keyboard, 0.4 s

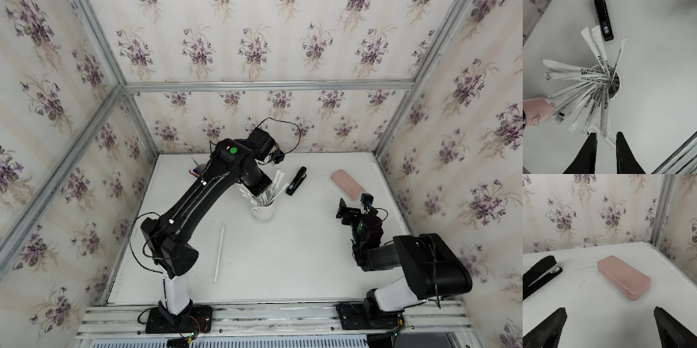R 356 759 497, 12 17 98, 99 4 -12, 84. L -7 599 459, 22 91 34, 65 13 -75, 18. Camera 877, 0 76 65, 100 0 0

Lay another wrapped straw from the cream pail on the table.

L> d38 f65 w26 i4 e7 l1 x1
